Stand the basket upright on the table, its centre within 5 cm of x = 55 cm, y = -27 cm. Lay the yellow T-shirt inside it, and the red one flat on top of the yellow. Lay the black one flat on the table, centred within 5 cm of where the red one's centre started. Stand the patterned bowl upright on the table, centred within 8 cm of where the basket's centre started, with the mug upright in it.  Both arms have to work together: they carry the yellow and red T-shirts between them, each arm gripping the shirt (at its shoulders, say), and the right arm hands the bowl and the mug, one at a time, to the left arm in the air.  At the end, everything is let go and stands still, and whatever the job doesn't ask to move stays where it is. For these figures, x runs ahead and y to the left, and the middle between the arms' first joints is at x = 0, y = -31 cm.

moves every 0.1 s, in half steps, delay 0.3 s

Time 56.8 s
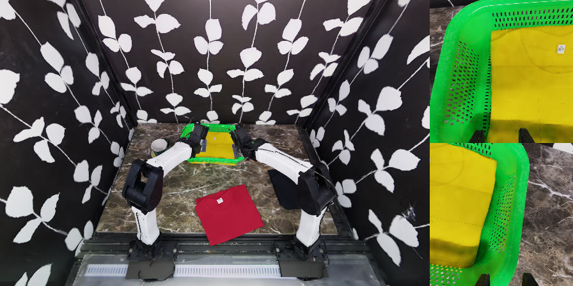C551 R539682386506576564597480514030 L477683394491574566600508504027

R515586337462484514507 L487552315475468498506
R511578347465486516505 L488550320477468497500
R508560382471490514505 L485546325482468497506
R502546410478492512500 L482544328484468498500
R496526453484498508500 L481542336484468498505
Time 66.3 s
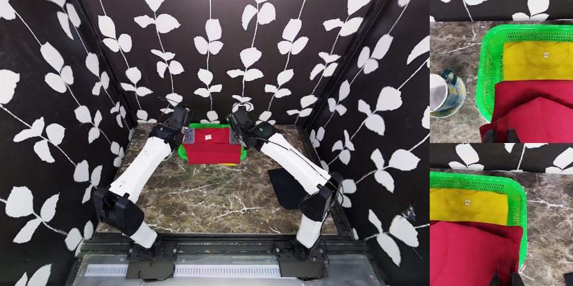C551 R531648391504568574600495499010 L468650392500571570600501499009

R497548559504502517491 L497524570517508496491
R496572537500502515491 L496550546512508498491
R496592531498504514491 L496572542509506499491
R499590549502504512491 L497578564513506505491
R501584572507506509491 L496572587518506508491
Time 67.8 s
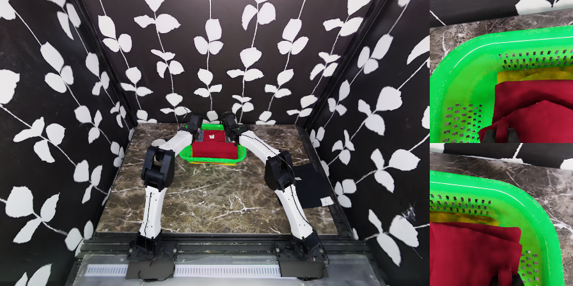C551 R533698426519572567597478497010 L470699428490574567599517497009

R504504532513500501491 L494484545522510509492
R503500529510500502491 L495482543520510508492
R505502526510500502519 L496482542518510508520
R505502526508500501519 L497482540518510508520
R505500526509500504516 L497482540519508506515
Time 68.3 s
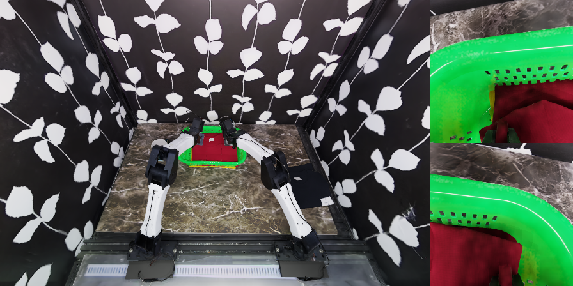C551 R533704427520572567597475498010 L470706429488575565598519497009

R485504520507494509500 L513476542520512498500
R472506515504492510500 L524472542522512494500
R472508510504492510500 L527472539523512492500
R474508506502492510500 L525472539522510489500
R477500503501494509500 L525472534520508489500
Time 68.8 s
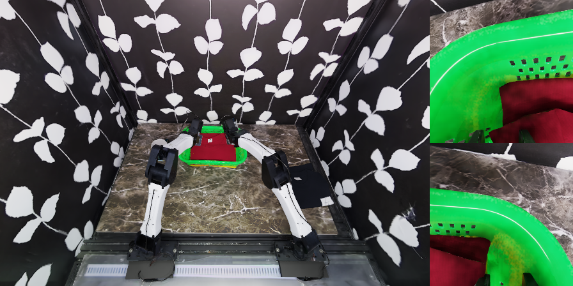C551 R537703430525569568596472493028 L466707429482574564596527496028

R480500501500494506500 L522478526515504489500
R484500498500496506500 L518482520512502492500
R486498498 L514486512509502493500
R492498499 L511488509506502496500
R496498500 L507492503
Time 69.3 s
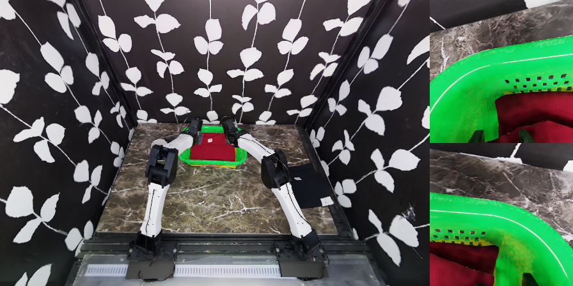C551 R536705431522569569597474495028 L467705432486570570597525495028

L506496500
L504496500
L504496500
L503496499
hold
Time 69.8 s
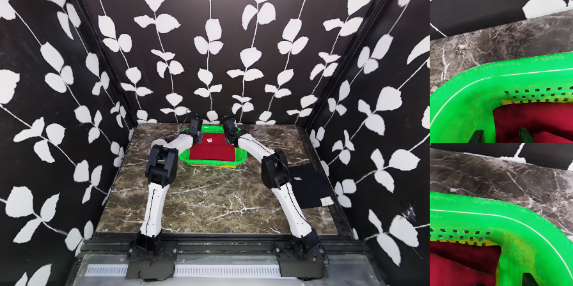C551 R535705431520569569597476496028 L468704434487569571597524495028

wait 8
R500474489 L499474491
R499450480 L501450483
R510422450496500500500 L496422453
R518390421493498501500 L492390425501500498500
R537382379485496505500 L483388385500500494500
R552386357482496508500 L475400362501498492500
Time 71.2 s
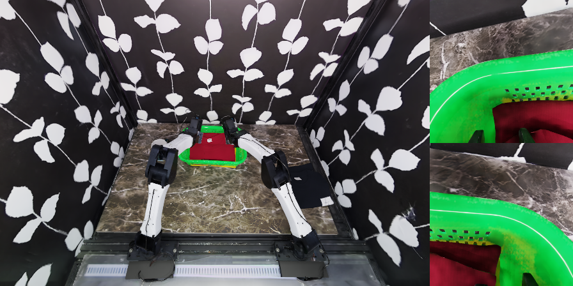C551 R535705430521570568597476495028 L468703432488570570597523494028

R569416338473496508500 L465432338498498490500
R575446330466496508500 L464454336496498490500
R581472324462496508500 L463462338496498490500
R585484321458494508500 L462462341496498490500
R600502331458496508500 L448466359495500487512
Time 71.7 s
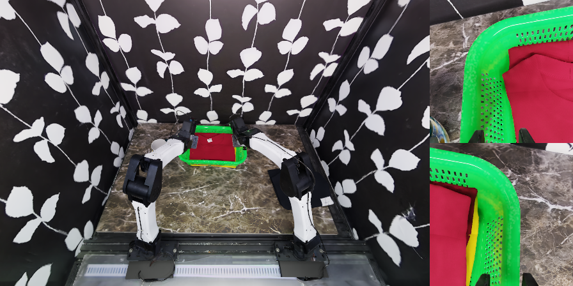C551 R543686404514578561598481501028 L463687404493572569598517493028

R610518342458496508500 L435474374491500485512
R621546349455494510510 L421486398487500484521
R625564355453490509510 L411498411484502487515
R619568363453486509510 L433508431485506489514
R609564367455482510505 L456512443485508494506
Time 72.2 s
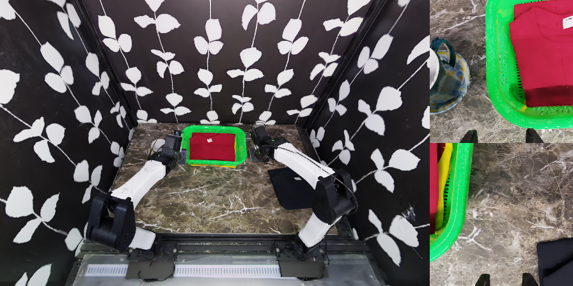C551 R562687375507590542599491504032 L453678377500573569600505494046

R579548392464480509500 L486514462488510497500
R554534410473480508500 L496512472491510501500
R523516438482482506500 L498510480493506501500
R506504455488484504500 L493506484494504504500
R499498465490488502500 L493504486
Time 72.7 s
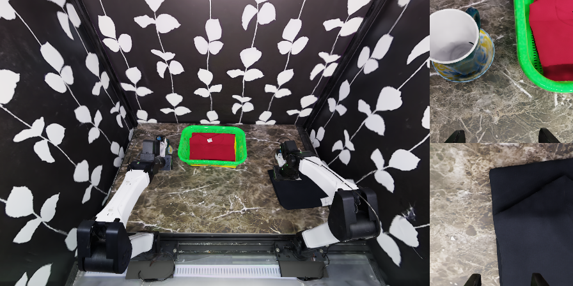C551 R585699356501598521600498505042 L443678369505576565600498493059

R501498466491492501500 L492502488
R503498467489494500500 L493500491
R505498467490494498500 L494500493
R503500471492496499500 L494502498
R505502478494498500500 L496502498
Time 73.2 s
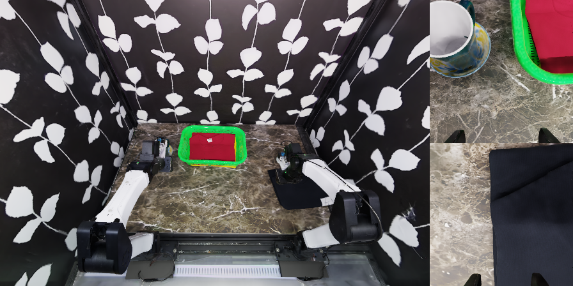C551 R585699354498598519599500511042 L443679368506577563600499491059

R503502486 L496502500
R502502494
hold
hold
hold
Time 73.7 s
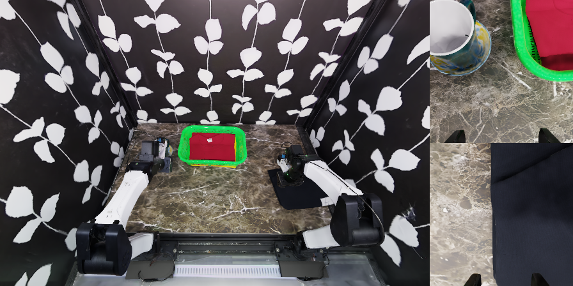C551 R585699350498599515599500513042 L443679367506577563600499491059

R498518506
R499538508500498500500
R498566514
R499586523
R497584529
R497570533506498500500
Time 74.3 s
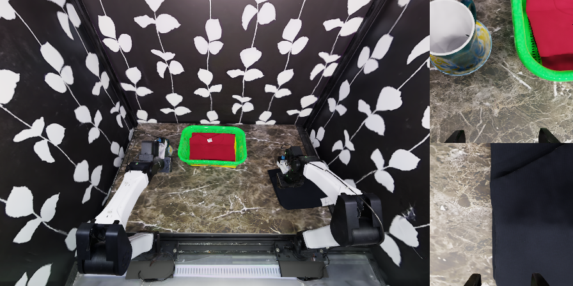C551 R585703349498599514599500513042 L443679367506577563600499491059

R497542533511498500500
R497524529511498500500
R497514523506500500500
R498512516
R498512510
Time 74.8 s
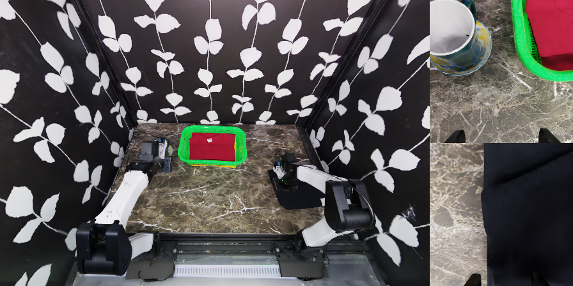C551 R585715351498599513599500514042 L443679367506577563600499491059

R498510510
R499510508
R499512508
R499510508
R499508508
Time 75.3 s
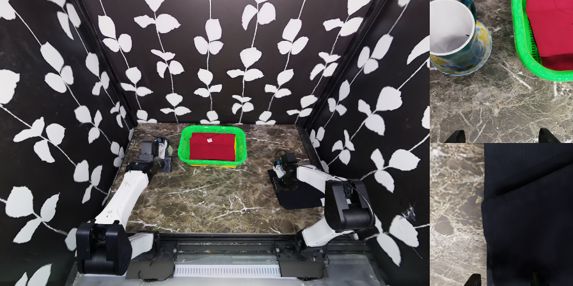C551 R585716352498599515599500514042 L443679367506577563600499491059

R500506506502500501460
R500506506502500501460
R497506501499498502480
R501504498498500499492
R499504497498500499492
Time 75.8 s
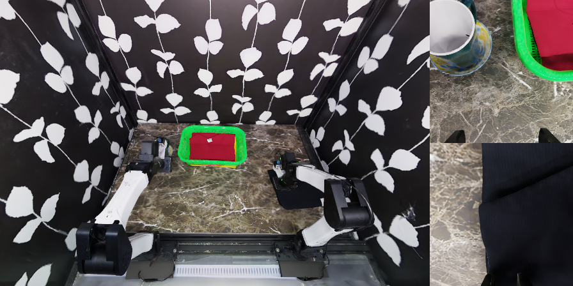C551 R585716353497599516599500514009 L443679367506577563600499491059

R501504498498500499492
R493490495
R487474495
R478452491
R472430489
R474426489
R480428490
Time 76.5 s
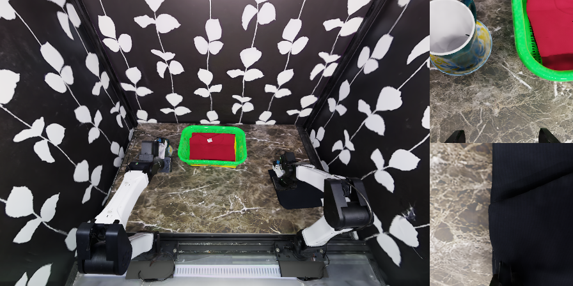C551 R584716353497599515599501514009 L443679367506578563600499491059

R492448488
R498464488
R501472492
R502472494
R502472496505504498492
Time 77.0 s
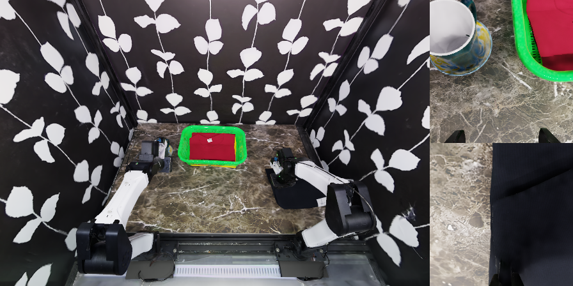C551 R580709352497599513599501515009 L443679367506577563600499491059

R503472499505504498492
R503476499
R502484501
R500494500
hold
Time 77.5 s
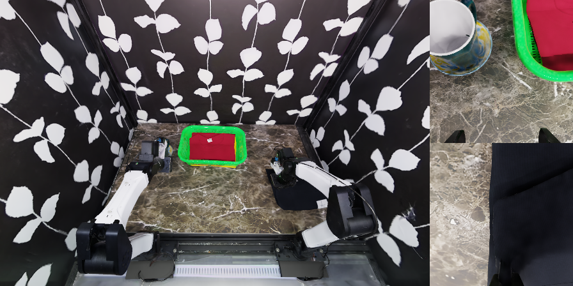C551 R580706351497599515599501514009 L443679367506577563600499491059

hold
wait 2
R474498494
R447498487
R401498472
R372500464
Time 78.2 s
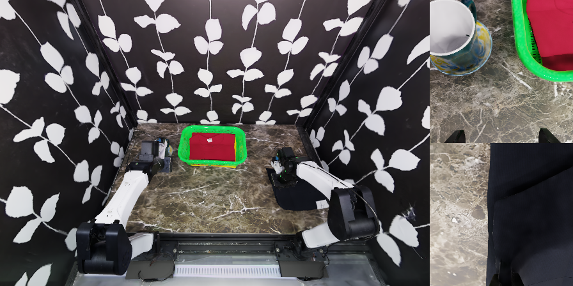C551 R580705351498599515599500513009 L443679367506577563600499491059

R354500459499506502492
R352500461499512502492
R355504464500516500492
R356512460499518497492
R356512460497518497492
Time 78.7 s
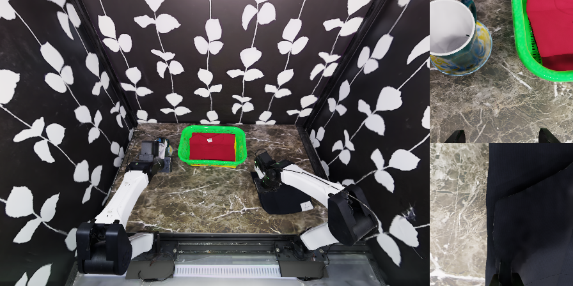C551 R552703344496599516598501521009 L443679367506577563600499491059

R356512462499518497492
R357512463499516497492
R358514461500516496492
R363518461499514493492
R369524461499514493492
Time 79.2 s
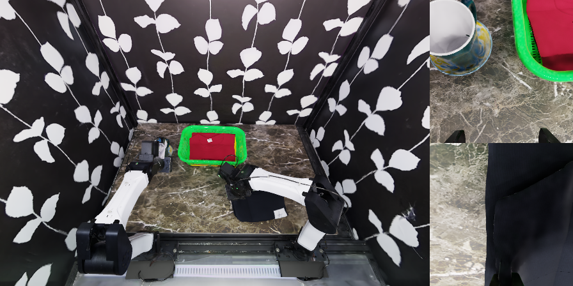C551 R519703335495599516598501520009 L443679367506577563600499491059

R391540466499512491492
R411554470498510490492
R443564481498508488492
R463570489498508488492
R486558497500506489492
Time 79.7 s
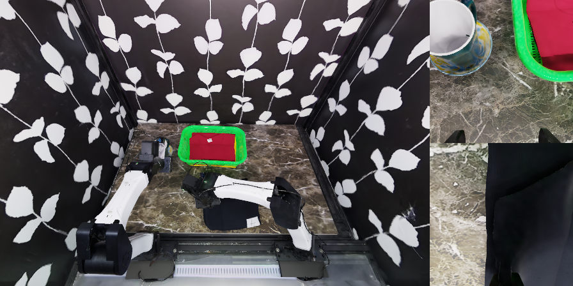C551 R488704326494598516598503517009 L443679367506577563600499491059

R496546500501504492492
R502532501501502492526
R503526503502502494526
R503528503502502494519
R506530502501500492500
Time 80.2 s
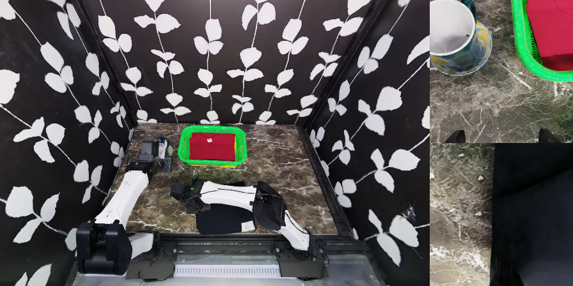C551 R483710324497599515599501514014 L443679367506577563600499491059

R507530505501500492500
R506528502501500492500
R503518503
R501506503
hold
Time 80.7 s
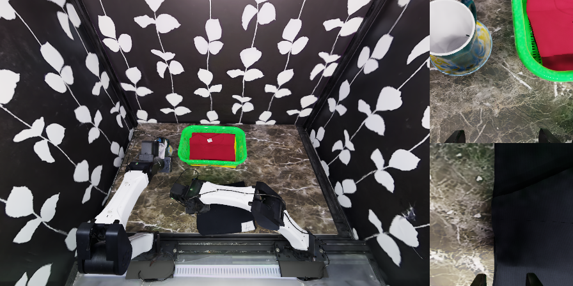C551 R483713325499599516599499514034 L443679367506577563600499491059

R497496501
R497496501
hold
hold
R503500499
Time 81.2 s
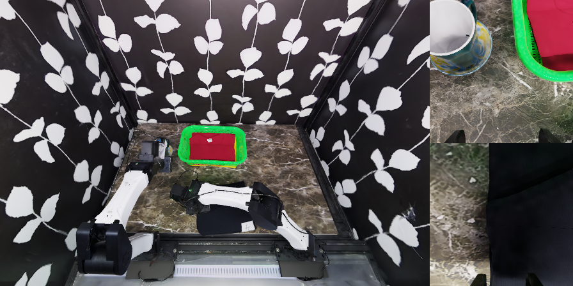C551 R483714325500599516599498514034 L443679367506578563600499491059

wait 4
R503478499
R503456499
R510416502
R522386505
R559366515
R591352525502498501500
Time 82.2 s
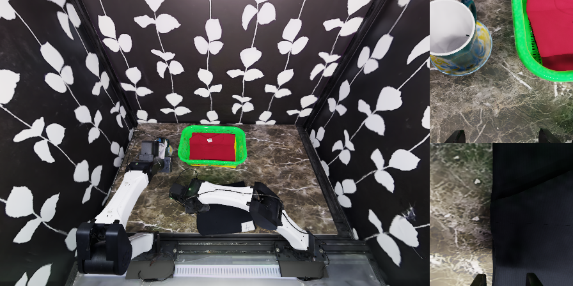C551 R483710325500599516599498514034 L443679367506578563600499491059

R630364541509496504505
R655388553517494505505
R671432562526490504509
R662460569536484508507
R653472576543480511511
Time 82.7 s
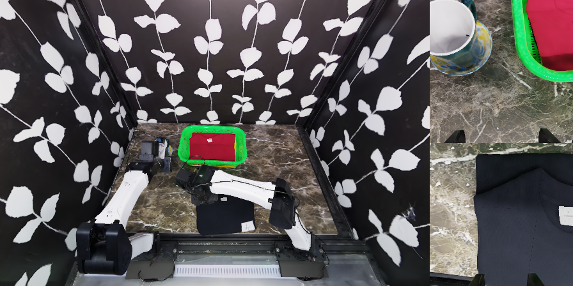C551 R499687329499598519599498513038 L443679367506578563600499491059

R643472583548478515507
R633466587551478519510
R626466587551478517506
R591468572544478514506
R559472557537478511500
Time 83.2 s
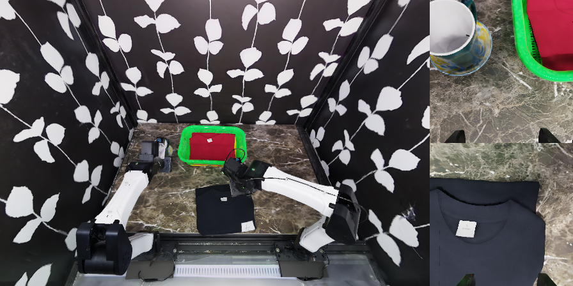C551 R536683340496593536598498518054 L443679367506578563600499491059

R515478537525478508500
R493486521516482509500
R484488513511486509500
R488490508510492508500
R492492508508494508500
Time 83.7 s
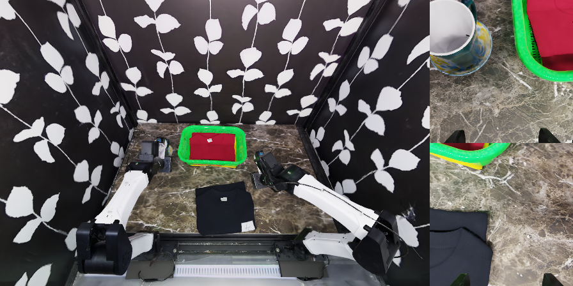C551 R551680349490586551597497524060 L443679367506578563600499491059

R493492506507496509500
R493490506505496509500
R494490504504498506500
R497494503
hold
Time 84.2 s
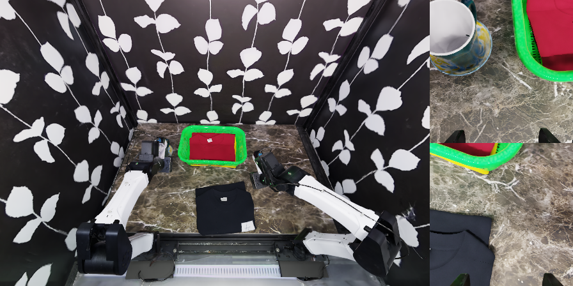C551 R550680349486584552596499527060 L443679367506578563600499491059

hold
hold
hold
hold
hold
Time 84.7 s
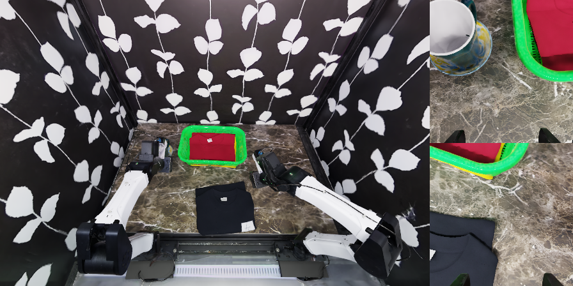C551 R549679350484583553596500528060 L443679367506578563600499491059

hold
hold
hold
hold
hold
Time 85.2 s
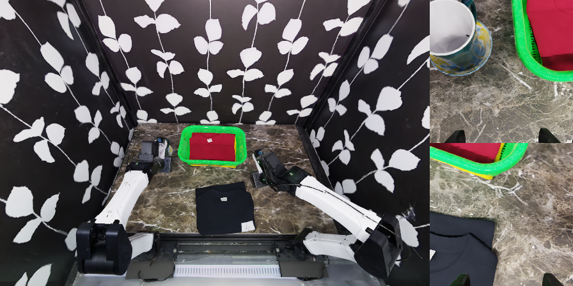C551 R550679350484583553596500528060 L443679367506578563600499491059

hold
hold
hold
hold
hold
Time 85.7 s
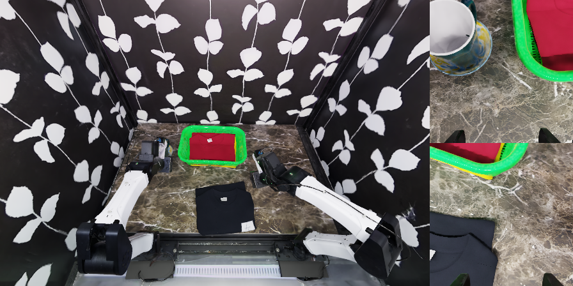C551 R550679350484583553596500528060 L443679367506578563600499491059

done
